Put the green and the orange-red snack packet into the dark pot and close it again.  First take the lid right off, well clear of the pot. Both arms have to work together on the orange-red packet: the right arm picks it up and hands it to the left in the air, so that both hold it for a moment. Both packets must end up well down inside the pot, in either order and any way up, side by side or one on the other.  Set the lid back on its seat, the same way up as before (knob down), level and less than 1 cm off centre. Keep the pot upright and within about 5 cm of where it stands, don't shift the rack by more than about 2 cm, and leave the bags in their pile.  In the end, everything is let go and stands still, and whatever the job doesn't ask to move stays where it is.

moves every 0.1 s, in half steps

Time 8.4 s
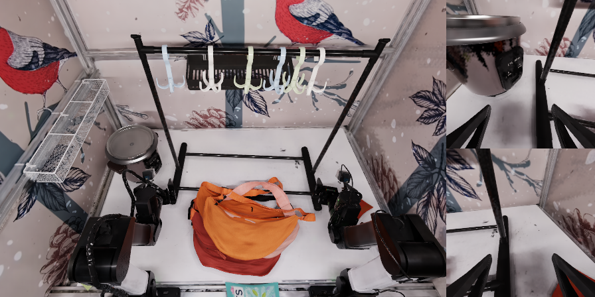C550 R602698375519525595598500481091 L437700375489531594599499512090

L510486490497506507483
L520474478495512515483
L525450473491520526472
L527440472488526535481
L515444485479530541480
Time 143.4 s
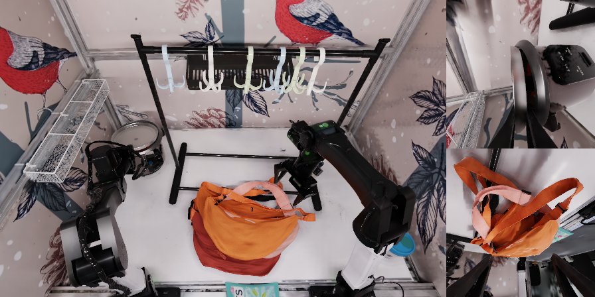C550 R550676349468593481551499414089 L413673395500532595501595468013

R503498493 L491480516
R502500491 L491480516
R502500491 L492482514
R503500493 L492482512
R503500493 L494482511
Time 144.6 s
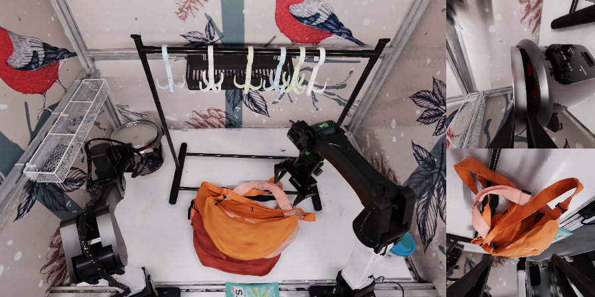C550 R550676349468593481551499414089 L413672396500533595501595467013

R503500493 L496488503
R502500491 L498492500
R503500493 L502502500
R503500493 L504508497
R503500493 L506508497
R503500493 L506508497
R503500493 L506508497
R503500493 L504508497
R503500493 L502508498
R503500493 L502508498
R503500493 L502508498
R503500493 L502508498
R503500493 L502508498
R503498493 L502508498
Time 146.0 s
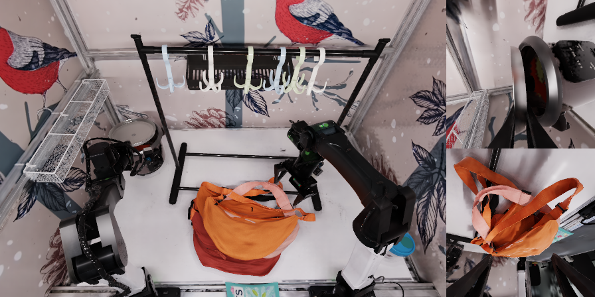C550 R550676349468593481551499414089 L412670397499530595500595470013

R503500493 L502506498
R503500493 L500504498
R503498493
R503500493
R503500493 L504504499
R503500493 L504504501
R503500493 L507504503
R503500493 L507502503
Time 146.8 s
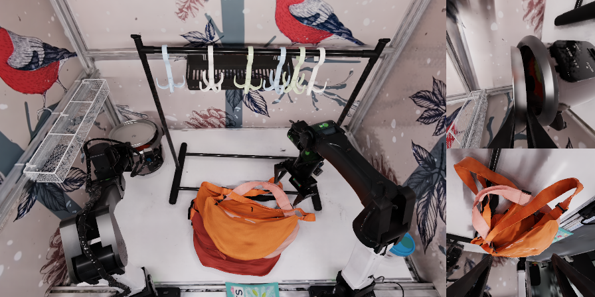C550 R550676349468593481551499414089 L411671396499531595500595469013

R503500493 L507504505500500498507
R502498491 L507504505
R503500493 L505504505500500500514
R503498493 L505504505
R503500493 L503504506
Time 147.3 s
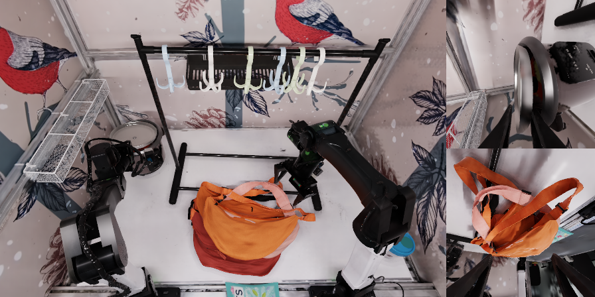C550 R550676349468593481551499414089 L412671397499531595501595469025

R503498493 L503504506500500500495
R503500493 L503504506
R503500493 L503504506
R503500493 L503504504
R502500491 L503502504
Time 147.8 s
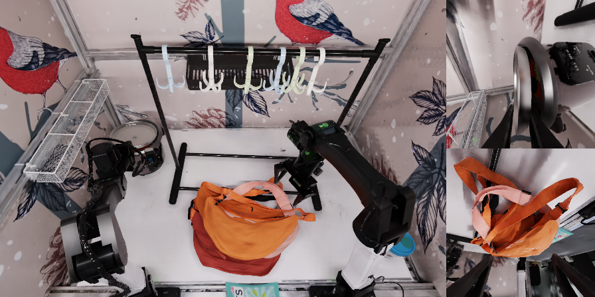C550 R550676349468593481551499414089 L412672397498531595501595469022

R503500493 L502502502
R503500493
R503500493
R503500493
R503500493
R503500493
R503500493
R503498493
R502498491
R503498493
R503500493
R503500493
R503500493
R503498493
R503500493
R502498491
R503500493
R503500493
R503500493
R502498491
R502500491
R503500493
R503500493
R502500491
R503500493
R503500493 L500498500
R503500493
R503500493 L500498500500502500491
R503500493 L500498500500502500491
R503500493 L500496500500500500491
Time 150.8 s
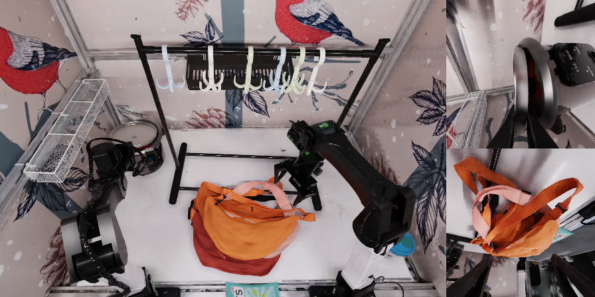C550 R550676349468593481551499414089 L412672397499531595501595469014

R503500493 L498496500500500500494
R503500493 L498494500500500500487
R503500493 L500494500500500500487
R503500493 L500492500500500500488
R502500491 L500492500
R503498493 L498484500
R503500493 L498478500
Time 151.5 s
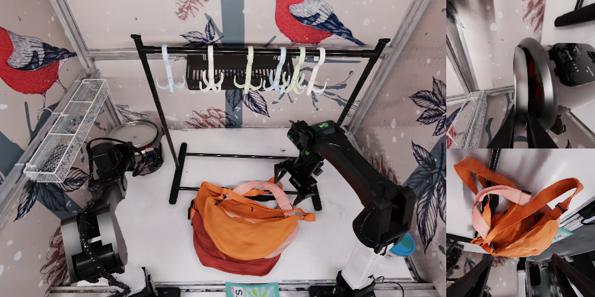C550 R550676349468593481551499414089 L412672397499531595501595469014

R503500493 L500472500
R503498493 L500468500
R503500493 L498470498
R503500493 L498470498
R502500491 L498472500
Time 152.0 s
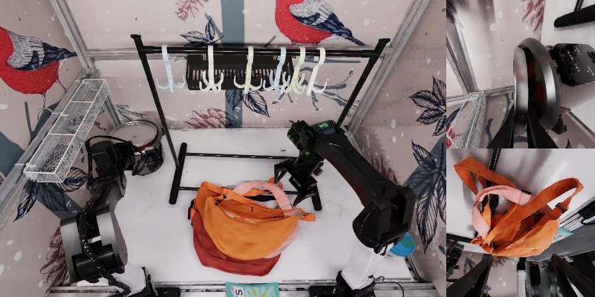C550 R550676349468593481551499414089 L412671398499532595501595468014

R503498493 L499472504
R503500493 L500474508
R503500493 L501474514
R503500493 L499476518
R502498491 L500478522
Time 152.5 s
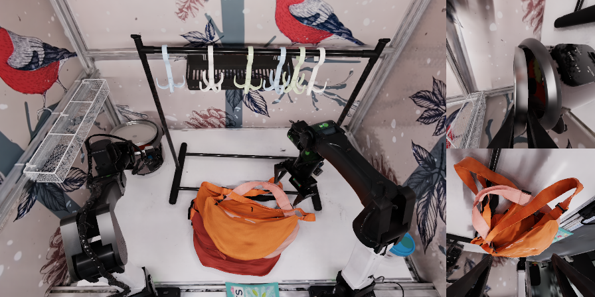C550 R550676349468593481551499414089 L413671398499533594502594467014

R503498493 L500478520
R503500493 L499480515
R503500493 L498478511
R503500493 L498480511
R503500493 L498480511
R503500493 L498480511
R503500493 L498480509
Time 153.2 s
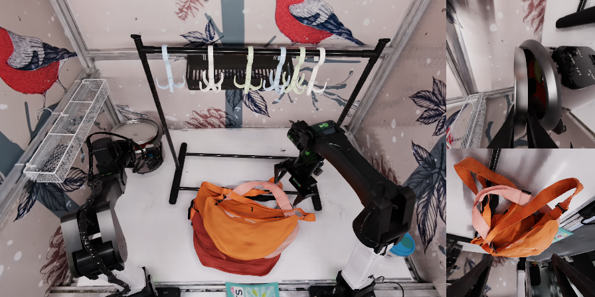C550 R550676349468593481551499414089 L413671400500533594501594467014

R503500493 L497482507
R502500491 L498486502
R503498493 L498490500
R503500493 L496492499
R503500493 L496492499
R503498493 L496492499
R503500493 L498492498
R503500493 L498492498
R502500491 L498492498
R503500493 L498492498
R503500493 L498492498
R503498493 L498492498
R503498493 L498492500
R503500493 L498492500
R503500493 L498494500
R503500493 L498494500
R502498491 L500494500
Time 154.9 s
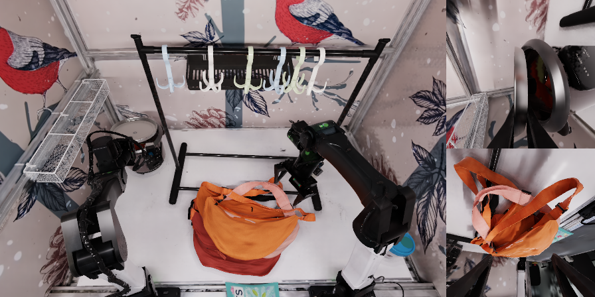C550 R550676349468593481551499414089 L413669401499531595501595469014

R503500493
R503500493
R503500493
R503500493
R503500493
R503500493 L500504498
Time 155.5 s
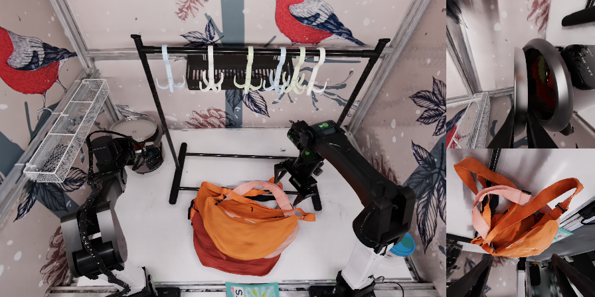C550 R550676349468593481551499414089 L413668401499530595500595470014

R503500493 L500504498
R503498493 L500504498
R503500493 L500506492504502497490
R503498493 L499506486509502496490
R503500493 L500510480515502493490
R503500493 L497514474521502492490
R503500493 L495514473521502492490
R503500493 L496510470523502493490
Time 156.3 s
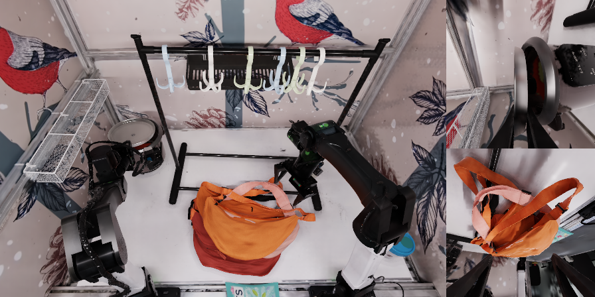C550 R550676349468593481551499414089 L411670397498523597505597477014

R503498493 L498504468522504498490
R502500491 L501504463520504500490
R503500493 L501504463516504501490
R503500493 L501506461515504501490
R502498491 L501504465510504500490
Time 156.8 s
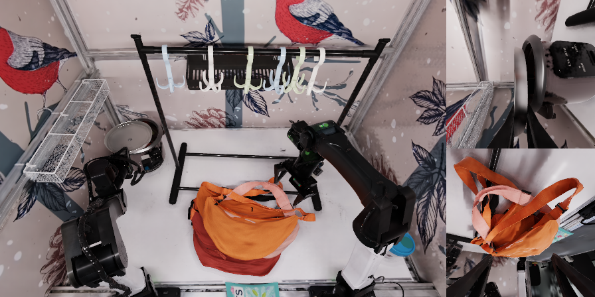C550 R550676349468593481551499414089 L410672391498515599506599485014

R503498493 L502504467506504501490
R503500493 L502504467
R502498491 L502508467
R503500493 L502516467
R503500493 L500520467
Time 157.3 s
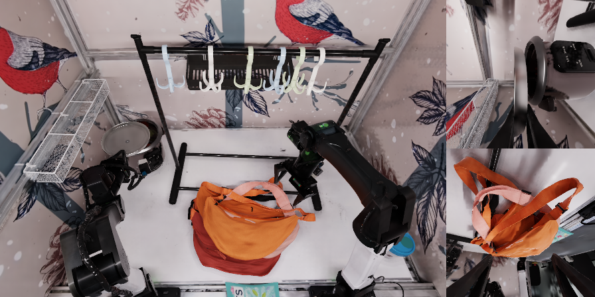C550 R550676349468593481551499414089 L410669385499510599505599490014

R503500493 L497522464
R503500493 L499522465
R503500493 L497524466
R503500493 L496526468
R503500493 L495528476
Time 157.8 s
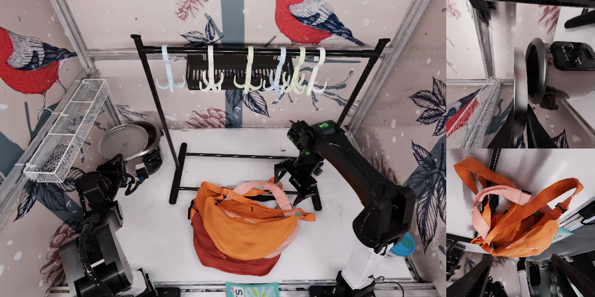C550 R550676349468593481551499414089 L409668380500509600504600491014

R502498491 L497530482493500497490
R503500493 L499526494493500497490
R503500493 L500522502493500497490
R503500493 L502512512493500497490
R503500493 L502502522491498498490
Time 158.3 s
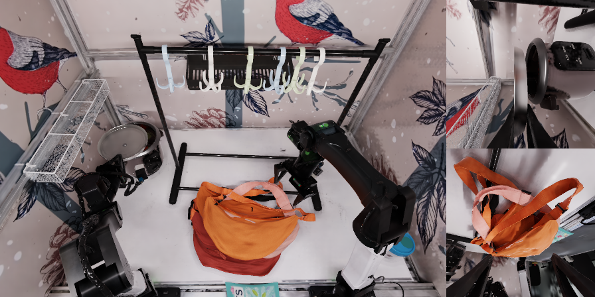C550 R550676349468593481551499414089 L409667380500509600505600491014

R503500493 L500486533489498498490
R503500493 L504480540487498496490
R503500493 L504494542481498496490
R503500493 L504514540475498497490
R503498493 L501534535471496496490
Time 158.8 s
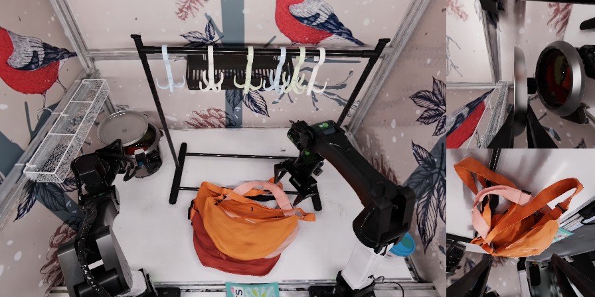C550 R550676349468593481551499414089 L411656388501509600504600491014

R503500493 L497550529471496496490
R503500493 L497556525471496496490
R503500493 L496554523473498497490
R502500491 L498546523477498498490
R503500493 L501540524480500500490
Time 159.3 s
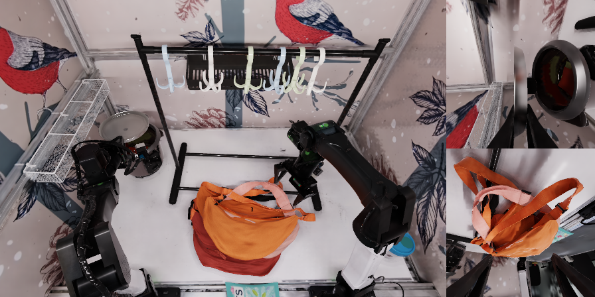C550 R550676349468593481551499414089 L410657391499519598506598482014

R503500493 L501540524480500500490
R503500493 L500540520480500500490
R502500491 L499540515484500499490
R503498493 L500542510485500499490
R503500493 L500542508488500500490
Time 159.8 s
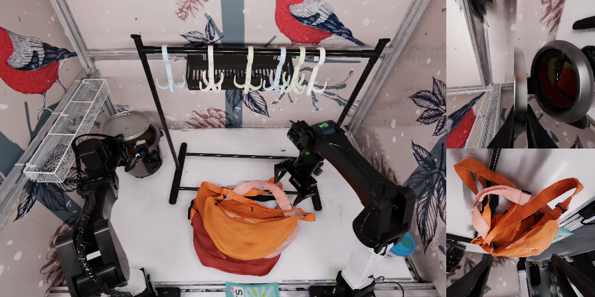C550 R550676349468593481551499414089 L411657393499522597506597478014

R502498491 L500540508488500500490
R503500493 L500538508490502500490
R502500491 L502536508490502500490
R503500493 L502532508492502502490
R503500493 L503518504
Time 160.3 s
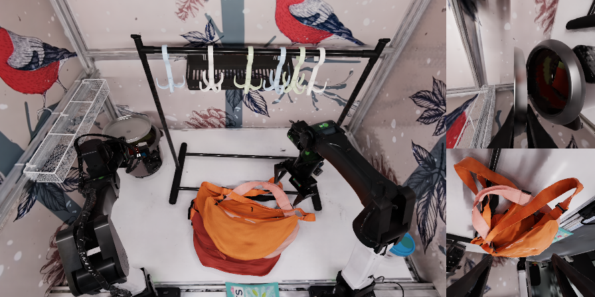C550 R550676349468593481551499414089 L411662394500527596506596473014

R503500493 L500506502
R503498493
R503500493
R503498493
R503500493
R503500493
R503500493
R502500491
R503500493
R503500493
R503500493
R503500493
R503500493
R503500493
R503500493
R503500493
R502498491
R503500493 L500500502
R503500493 L503500506
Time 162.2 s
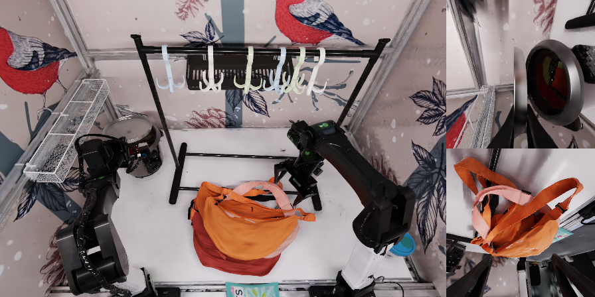C550 R550676349468593481551499414089 L411662394500527596505596473014

R503500493 L503500507
R503500493 L504500511
R503500493 L505496513
R503500493 L507492515
R503500493 L505486515
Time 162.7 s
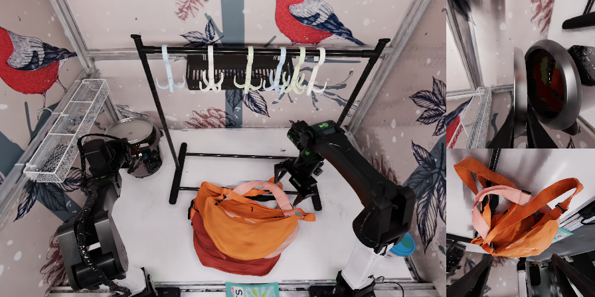C550 R550676349468593481551499414089 L411665396500529596506596471014

R503500493 L505480513
R503498493 L504478511
R502500491 L502480508
R502498491 L503484507
R503500493 L503488506
R503500493 L503494506
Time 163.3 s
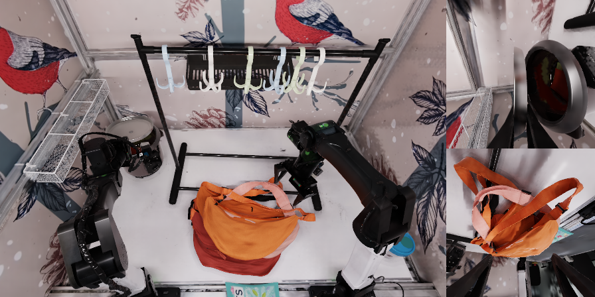C550 R550676349468593481551499414089 L411664397500528596505596472013

R503500493 L503500506
R503498493 L501508504
R503498493 L502516502
R503500493 L504516499
R503500493 L504522497
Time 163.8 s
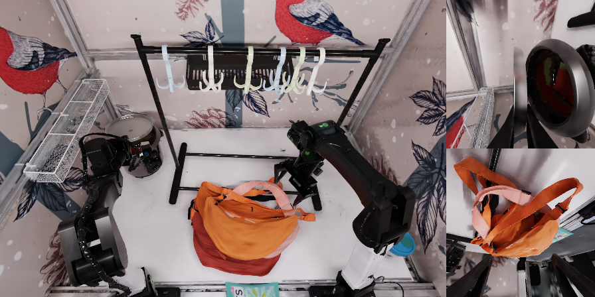C550 R550676349468593481551499414089 L411664398499526597504597474013

R503500493 L504528497
R503500493 L504526497
R503500493 L504528497
R503500493 L506526497
R503500493 L505522495
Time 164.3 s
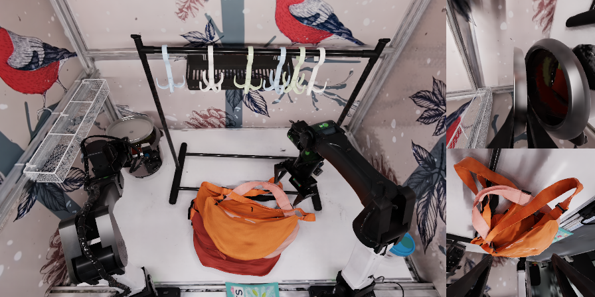C550 R550676349468593481551499414089 L411666398499526597504597474013

R503500493 L505520495
R503500493 L504516497
R503498493 L504514497
R503500493 L504516497
R503500493 L506516497
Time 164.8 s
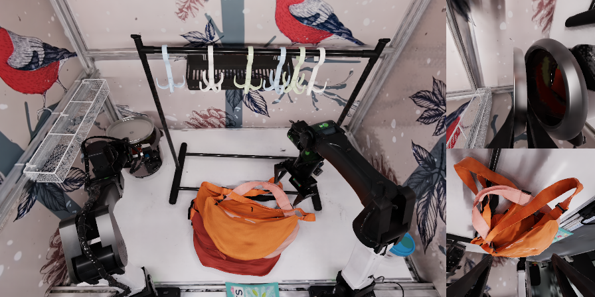C550 R550676349468593481551499414089 L411667398499526597504597474014

R503498493 L504514497
R503500493 L504510497
R503500493 L502504498
R503498493
R503498493
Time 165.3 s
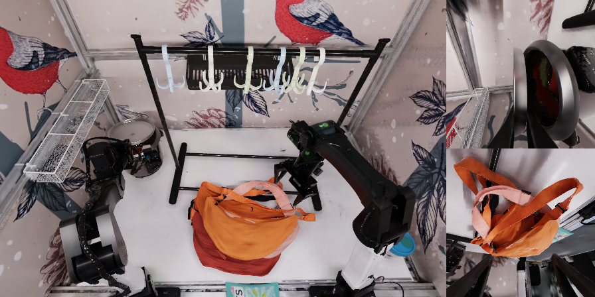C550 R550676349468593481551499414089 L411668397500527596505596473014

R503498493
R503500493
R503500493
R503500493
R502500491
R503500493
R503500493
R502500491
R503498493
R503500493
R502500491
R503500493
R503500493
R503500493
R503500493 L500502500
R503498493 L500506500
R503500493 L500512500
R502500491 L500512502
R503500493 L499510504
R503498493 L499510504
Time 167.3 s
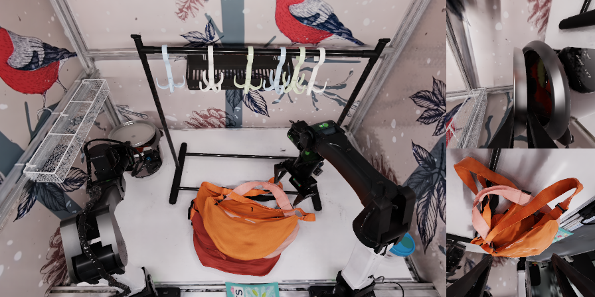C550 R550676349468593481551499414089 L412670397500528596506596472014

R503500493 L497510505
R502500491 L497510507
R503500493 L497508507500500500507
R503500493 L497510507
R503500493 L497510507500500500514
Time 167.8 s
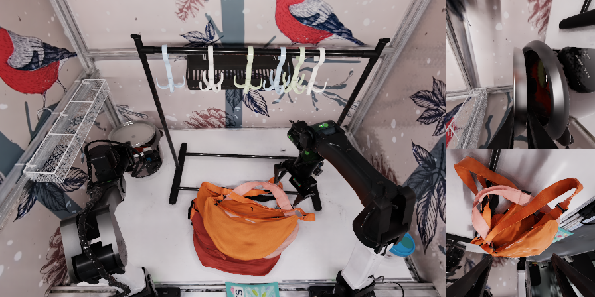C550 R550676349468593481551499414089 L412671397500527596505596473014

R503500493 L497510507
R503500493 L499512504
R503500493 L498514502496500499496
R503498493 L500510500496500499495
R503498493 L500508500
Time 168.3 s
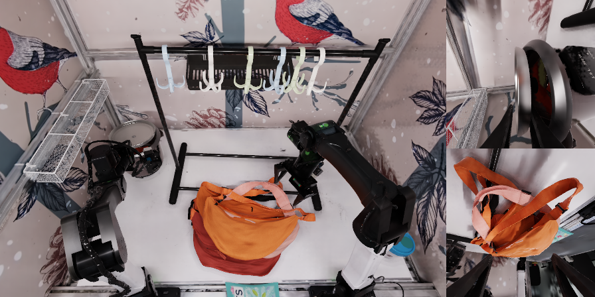C550 R550676349468593481551499414089 L412671398499526597505596474023

R503498493 L500506500
R503500493 L500506498
R503498493 L500506498
R502500491 L500504498498500498505
R503500493 L500504500498500498505
R503500493
R503500493
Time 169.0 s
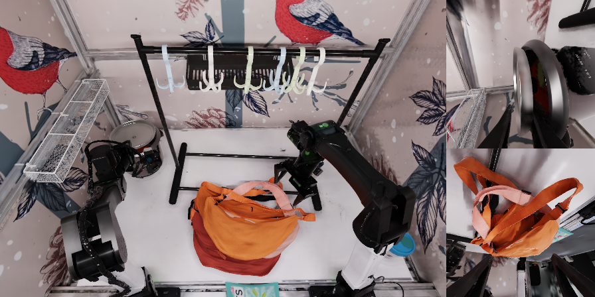C550 R550676349468593481551499414089 L412672397500527596505596473026

R503500493
R502500491
R503500493
R503500493
R503500493 L500496500
R502500491 L500496500
R503500493 L500496500
R503500493 L500496500
R503500493 L500496500
R503500493 L500496500
R503500493 L500496500
R503500493 L500496500
R503500493 L500496500
R503498493 L500496500
R503500493 L500496500
R503500493
R503500493
R503500493
R503500493
R503498493
R503500493
R503500493
R503500493
R503500493
R503500493
R503498493
R503498493
R502500491
R503500493
R503498493 L501498494
R503498493 L500498488
R503498493 L500498480
R503498493 L503498471
